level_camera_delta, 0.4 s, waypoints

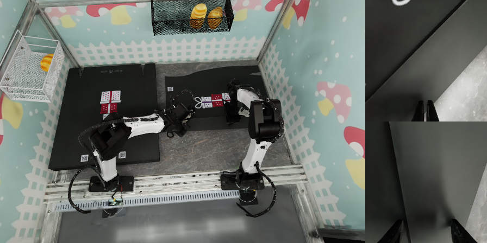R 264 946 501, -1 100 -4, 6 -4 -100, 55. L 17 930 445, 33 88 34, 72 0 -69, 0. Camera 965, 1 89 46, 100 -1 0

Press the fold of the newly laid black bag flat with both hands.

R497504518511496500501 L506515509501502500501
